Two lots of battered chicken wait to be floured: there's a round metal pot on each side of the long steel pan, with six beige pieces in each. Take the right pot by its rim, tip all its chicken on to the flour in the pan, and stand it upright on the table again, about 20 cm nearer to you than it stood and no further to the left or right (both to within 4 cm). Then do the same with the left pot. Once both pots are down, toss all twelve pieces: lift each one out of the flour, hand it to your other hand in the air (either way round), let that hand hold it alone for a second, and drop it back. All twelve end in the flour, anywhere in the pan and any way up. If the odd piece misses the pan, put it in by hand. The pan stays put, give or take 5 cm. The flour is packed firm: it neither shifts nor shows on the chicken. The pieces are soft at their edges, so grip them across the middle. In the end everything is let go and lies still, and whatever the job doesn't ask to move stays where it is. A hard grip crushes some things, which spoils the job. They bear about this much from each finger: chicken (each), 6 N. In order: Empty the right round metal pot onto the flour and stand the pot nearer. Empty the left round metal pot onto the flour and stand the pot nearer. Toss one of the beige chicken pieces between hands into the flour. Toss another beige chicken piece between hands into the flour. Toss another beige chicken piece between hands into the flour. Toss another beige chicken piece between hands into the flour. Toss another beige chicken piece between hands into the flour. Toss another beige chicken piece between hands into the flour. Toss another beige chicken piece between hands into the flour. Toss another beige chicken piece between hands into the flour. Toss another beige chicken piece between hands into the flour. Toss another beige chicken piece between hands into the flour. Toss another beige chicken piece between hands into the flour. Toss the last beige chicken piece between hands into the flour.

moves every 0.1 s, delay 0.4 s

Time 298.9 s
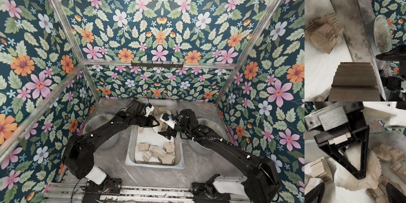C546 R516657349422551536535488593090 L510661355578561516562430464038

R489491510503501502500
R490492509503501502500
R490493509503501502500
R491493509502501502500
R491492508502501502500
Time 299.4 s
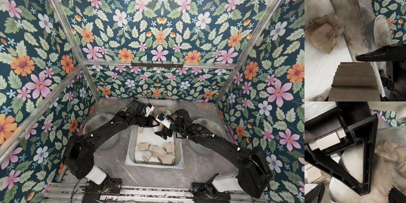C546 R511662351423553535535491593090 L510662355578561516562430464038

R491491508503500502500
R493490507503500502500
R495490506503500502500
R496489506503500502500
R497489505503500502500
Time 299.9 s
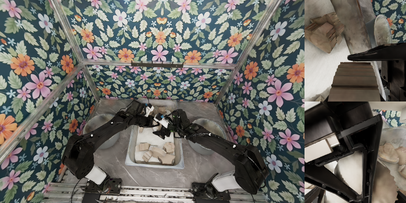C546 R509663353423553535536491593090 L510662354578561516562430464038

R497490505
R497490505
R497491504
R498494503
R500498501
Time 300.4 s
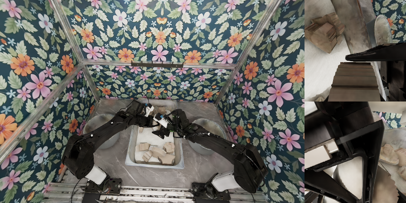C546 R508663353423552535536490593090 L510662355578561516562430464038

R500501500
hold
hold
hold
hold
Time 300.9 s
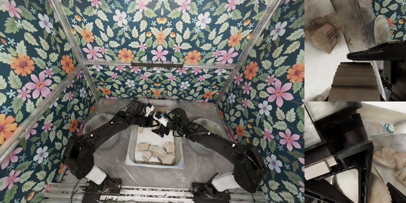C546 R507661354422550537536489593090 L510662355578561516562430464038

hold
R501501501
R501500502
R501500502
hold
R501499501500500500486
R501499501500500500486
R500499500500500500492
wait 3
R500501499499500500495
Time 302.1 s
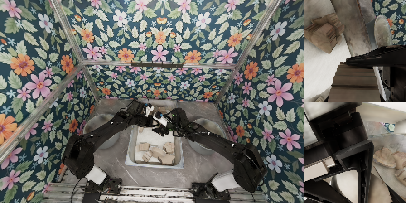C546 R507661355422551537536489593077 L510662355578561516562430464038

R500501499499500500495
hold
hold
hold
hold
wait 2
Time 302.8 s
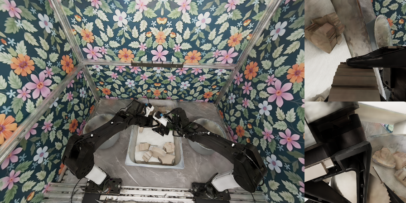C546 R507661355422551537536489592073 L510662355578561516562430464038

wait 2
L500500500501500500515
L500500500501500500515
L500500500500500500509
R499498501
R499497501
R499497501 L499502499
R499497501 L499502499
R499497501 L499502499
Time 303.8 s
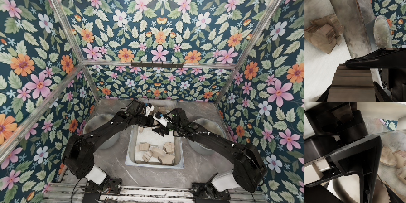C546 R507661354422552536536490593073 L510661355578560516562430464052

R499497501 L496499498
R499497501 L492496497
R500497501 L481487494500501501500
R500497501 L472478492502502501500
R499497501 L465472490507505501500
R500498501 L464472487512508502500
R500498501 L464483488516512505500
R500498501 L466493489518515507500
R500499501 L466500492520516508500
R499500500 L466504493521517508500
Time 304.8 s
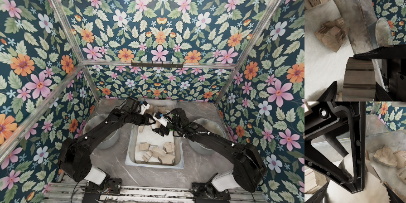C546 R507661354422552536536490593073 L502657356576561520564433462052

R492510498501497497500 L467508493522518508500
R485519496501495494500 L468513493522518509500
R478530495501493491500 L473515493520518508500
R474537492501492489500 L477513493518517507500
R476537493503492489500 L481510492517515505500
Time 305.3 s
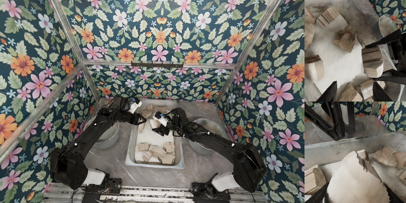C546 R507661354422551536536490593073 L487653358574562526563450440052

R477536494504493489500 L484509493516514504500
R479532496504493490500 L487508494515513504500
R480528497504494491500 L490506497514512503500
R484525498504495492500 L493505497512511502500
R491517499504497493500 L497504495508509500500
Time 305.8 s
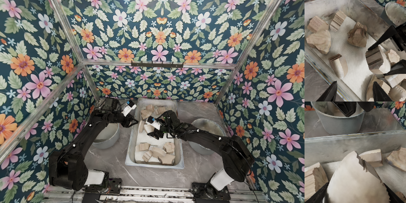C546 R498672352424559527526489596073 L475658359572563530557473422052

R494516498503497494500 L502504497507508500500
R495514498503497494500 L505504499506508500500
R494516498502497494500 L506504501506507500500
R495517497502498494500 L506506502505507500500
R496517496501498494500 L506507502504506500500
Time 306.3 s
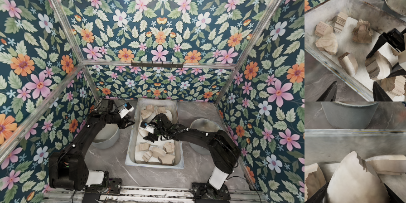C546 R490681351426564522517486598073 L470660361571562533550489414052

R497516496501498494500 L506507502503506500500
R496515497501498494500 L507506501503505500500
R497515497501498494500 L507506501503505500500
R500514497501499494500 L506505499502505499500
R503513497501499494500 L505506497500504499500
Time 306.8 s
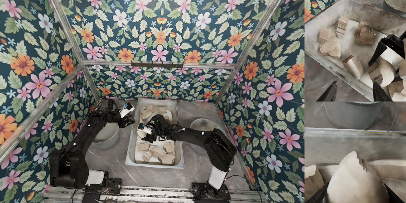C546 R487684350428566521514484598073 L470660364571561535546498411052

R504511497500500495500 L504506496499503499500
R504511497500500495500 L504506495498503499500
R504511496500500495500 L504506495498502499500
R504511496500500495500 L504506495498502499500
R504511496499500495500 L504505495498502499500
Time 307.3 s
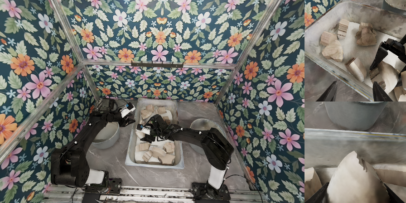C546 R486685351428566520512483598073 L471660365572560536543502410052

R503509497499500496500 L503504495498502499500
R503507498 L502503496
R502503499 L502502497
L501502498
L501501498
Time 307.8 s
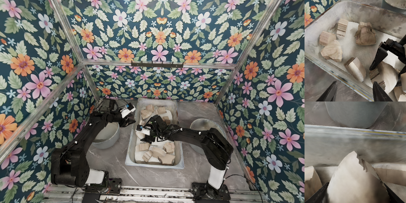C546 R486686350429568521511482598073 L472661365572560535542502409052

hold
hold
hold
hold
R499501499 L509500512506503502500
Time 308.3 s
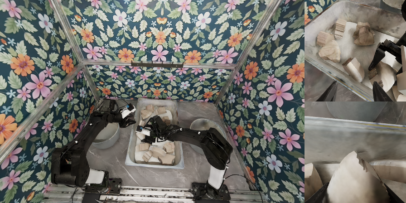C546 R487688350431570520511482598073 L472661364573560533541501409052

R498502499 L518500524513507504500
R498502499 L517499525513506504500
R498502499500499500516 L516494534519506506500
R498502500500499500516 L517486542524506507500
R498503499500499500509 L513484538522504506500
R499505497 L511486534520503505500
R500505497 L507486530518502505500
R504498497 L505486526515501504500
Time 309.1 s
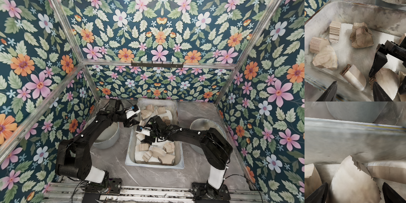C546 R486688350431569521511482598083 L479666368575560529532507405052

R508492496 L502487521512499503500
R518482495500500496500 L498488516509498502500
R528471495501500493500 L497488514508497502500
R526471497502500494500 L497489513507497502500
R532468505505501490500 L497489512506497502500
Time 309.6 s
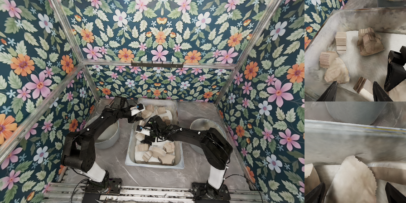C546 R486687350431569521511481598088 L484665375575558533524522405052

R539472512507503485500 L498490510505498501500
R538479512507503485500 L499493507504499501500
R543480514508503483500 L499498504
R546482516509503481500
R542484516508503483500
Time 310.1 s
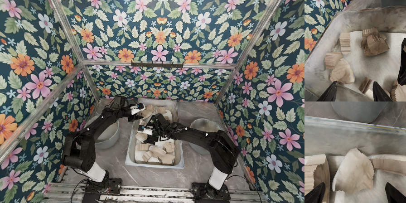C546 R492681348436574520507480598088 L484663378574557536524528407052

R544484518509503482500
R547485519509502480500
R542485518508502482500
R544487521509503481500
R543492521508502481500
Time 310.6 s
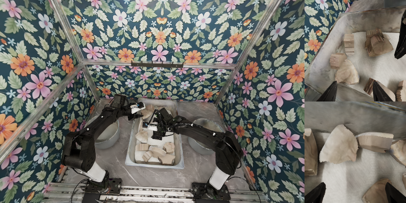C546 R504677354452584527504471596088 L484662379573556539525531408052

R541496520507502481500
R536499520506502483500
R530504517505502484500
R526508515504502486500
R523507513504502488500
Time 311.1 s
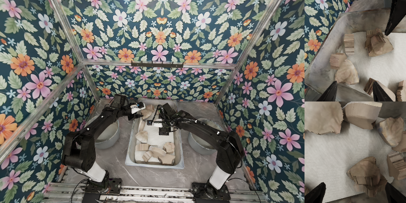C546 R517674361471589536498462592088 L484662379573556539525531408052

R520504512503503490500
R518502511503503491500
R516503510502503492500
R514503510502502493500
R514503510503502493500
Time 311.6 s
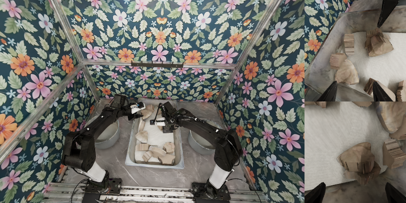C546 R524676366484590541492458590088 L484662379573556539525531408052

R513502509503502494500
R511500507502502495500
R510499506502503497500
R509499505501503497500
R508499505501502498500
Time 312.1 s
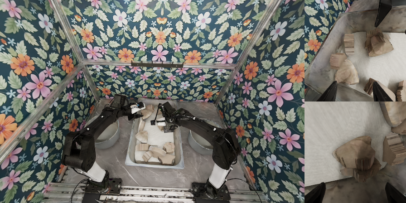C546 R527678368490590543489457589088 L484662379573556539525531408052

R508499505501502498500
R507498504
R504498502
R501499500
R500499499
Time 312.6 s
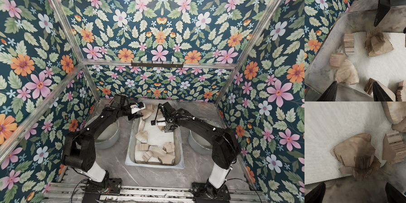C546 R527678369493590544489456589088 L484662379573556539525531408052

hold
hold
hold
hold
hold
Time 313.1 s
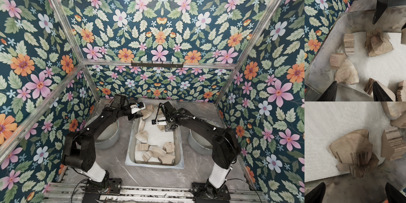C546 R529678370494589545490455589088 L484662379573556539525531408052

hold
R500501500500500500495
R500500500500500500495
hold
hold
hold
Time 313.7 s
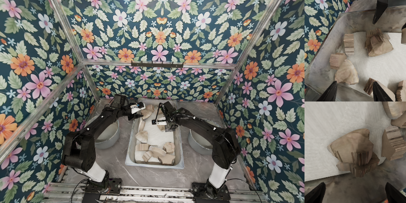C546 R529678370495589544489455589087 L484662379573556538525531408052

hold
R500501501500500500508
R501502501500501500508
R503508506500501500505
R505513511
R505515512
R503515511
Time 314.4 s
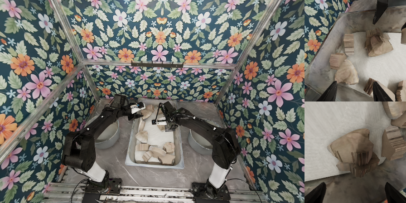C546 R529678370495590544489455589089 L484662379573556538525531408052

R500520510
R498525510
R499528510
R499521507
R499516507
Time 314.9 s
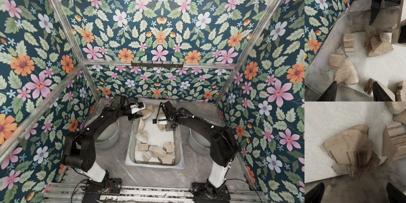C546 R531681373496589545490455589091 L484662379573556538525531408052

R498513506
R499515506
R500517505
R501517504
R500514503
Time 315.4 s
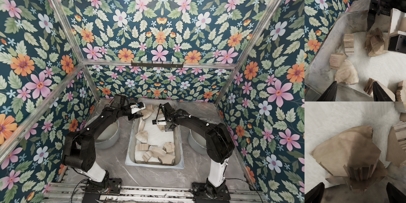C546 R531687376497589545490455589091 L484662379573556538525531408052

R500513502
R500514502
R500512500
R501511499
R501509498
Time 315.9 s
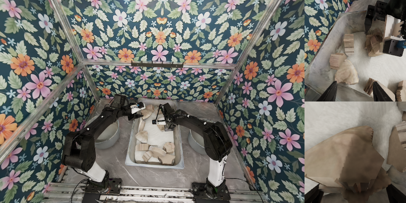C546 R531691379497589545490455589091 L484662379573556538525531408052

R500508498
R501508498
R501508498
R501507498
R499504499
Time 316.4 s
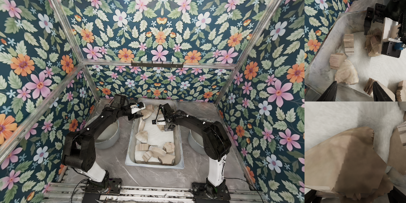C546 R530692380497589546490454588091 L484662379573556538525531408052

R499502499
hold
hold
hold
R500500499500501500492
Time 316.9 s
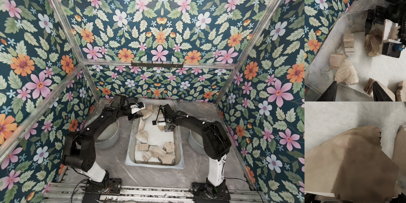C546 R531694379496589545490455589091 L484662379573556538525531408052

R500500499500501500492
hold
hold
hold
hold
R500499500500501500495
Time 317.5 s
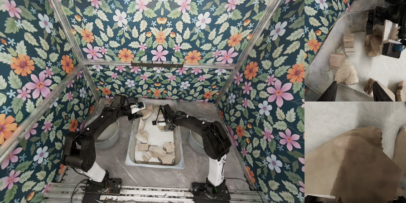C546 R531694379496589545490455589084 L484662379573556538525531408052

R501499500500501500495
hold
hold
hold
hold
hold
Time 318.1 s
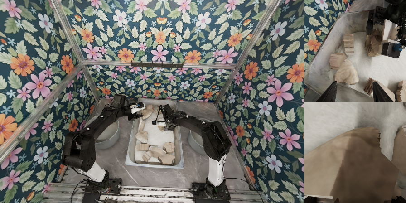C546 R531694379496589545491455589080 L484662379573556538525531408052

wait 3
R502496499 L501499499
R504492499 L501499498501501500500
R508481499 L502497497503502500500
R512469500 L503496495505503499500
R511455501 L505495493507504499500
R505441503502500503500 L506495492508504499500
R498442505504499505500 L505494491508504499500
R494444503500502510500 L506491491509504499500
R494450499495504513500 L507490491510505499500
R492455498491508517500 L508491490510505499500
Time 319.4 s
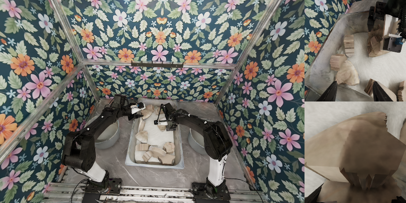C546 R534693377500592540491460591080 L484662379574555539523533408052

R490462498488510520500 L509491490511506499500
R489475495484511520500 L509492490511505499500
R489484493481511520500 L509491491511505499500
R487486492481511521500 L509491491511505499500
R485482492481511522500 L509491492511506499500
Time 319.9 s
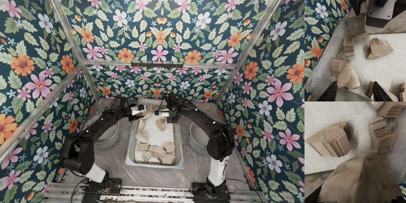C546 R533670380490592539501461592080 L486661377576552539519540410052

R483478493482511523500 L510492492511506499500
R482477495483511524500 L510493493511505499500
R482478494483511524500 L511493493511505499500
R481479493484512524500 L510493493512505499500
R479479494485512525500 L510492494512505499500
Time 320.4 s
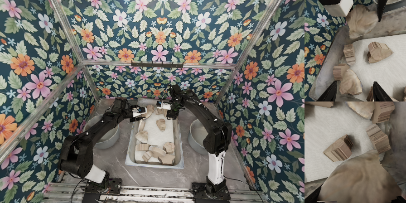C546 R531663380474594524523482596080 L489660376579547540515548414052

R477478496485512526500 L510493495512505499500
R475475498485511526500 L510493496512505499505
R474473500486511526500 L510495496511505499505
R471475500485510526500 L510497497511505499500
R470479499483509525500 L510500498510505500500
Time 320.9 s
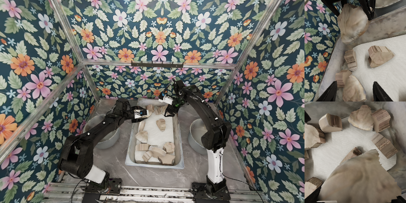C546 R527657378455588513540507591080 L492660375581543540510557418052

R468487501484509525500 L510502499510505500500
R467495503485509525500 L510505499509505500500
R472505504489507521500 L509507499507504500500
R477500504496505517500 L507507499506504500500
R481487505504502515500 L506505499505503500500
